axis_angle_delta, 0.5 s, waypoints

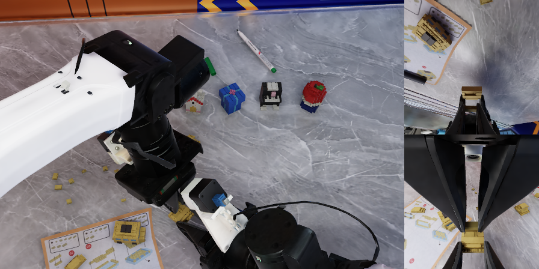R 238 18 86, 58 70 -42, 77 -64 0, 26. L 257 42 113, -20 -21 -96, 75 -66 -1, 14. Camera -13 17 703, 54 -2 -84, -1 -100 2

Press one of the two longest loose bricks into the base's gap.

right gripper: 0.0
left position: -0.2 0.1 -1.2; rotation: -0.02 0.77 0.64 0.5; gripper: 0.9
